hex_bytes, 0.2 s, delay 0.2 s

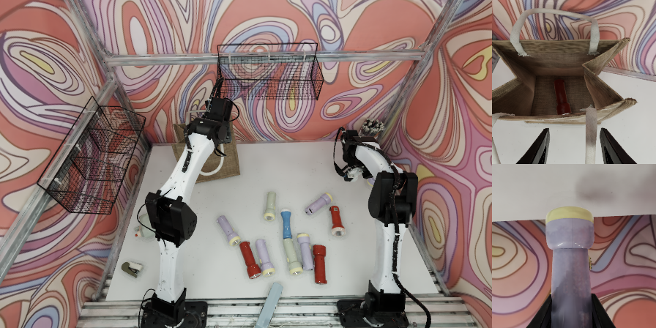R 521 762 568, 83 56 3, 0 -5 100, 36. L -129 612 629, -18 71 68, 97 2 24, 52. Camera 882, -2 78 63, 100 2 0

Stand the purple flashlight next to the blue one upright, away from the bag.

7FB8007FC800800800FFF800800800800800800755
